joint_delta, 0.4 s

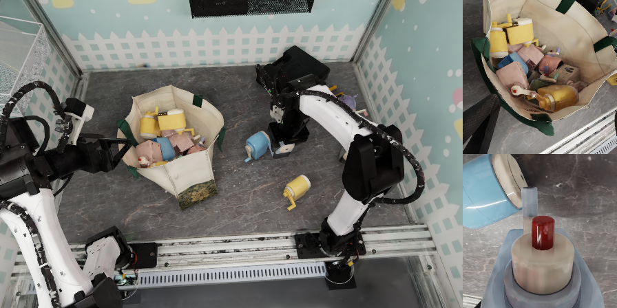R joints 21 98 82 -74 -3 9, 280 -186 121, -4 5 -100, 20 -98 -6, 56. L joints 24 49 71 -77 53 23, 199 250 315, 66 -57 -49, -42 -82 38, 92. Camera -158 1 873, 49 -3 -87, -6 -100 0

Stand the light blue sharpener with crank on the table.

R500509415599532496460 L510510484502496499501
